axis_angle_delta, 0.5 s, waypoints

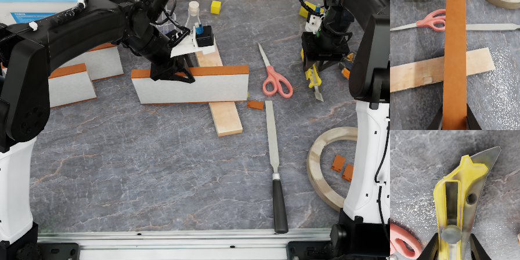R 471 -333 31, -2 4 -100, 2 -100 -4, 36. L 380 -12 111, -1 -63 -78, -100 3 -1, 22. Camera -119 -8 727, 50 -2 -87, -1 -100 2

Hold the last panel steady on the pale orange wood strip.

right position: 0.6 -0.4 -1.0; rotation: -0.80 -0.50 -0.34 3.1; gripper: 5.2
left position: -0.8 1.1 -2.6; rotation: 0.75 0.65 0.15 5.8; gripper: 0.0
